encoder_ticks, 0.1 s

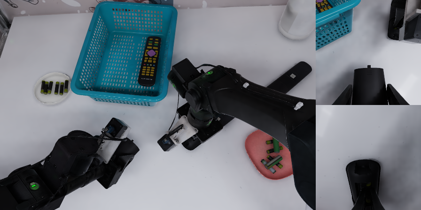R joints 37 113 79 -52 2 -91, 302 -84 34, 5 3 -100, 80 60 6, 5. L joints -42 61 23 -3 -2 -2, 223 102 83, 56 -48 -68, -65 -76 1, 49. Camera 10 -15 724, 47 4 -88, 3 -100 -3
2468,3336,2949,1457,2066,1014,5,1565,2744,2305,2010,2027,2021,49

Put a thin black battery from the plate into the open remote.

2468,3377,2990,1413,2063,1014,5,1565,2744,2305,2010,2027,2021,46
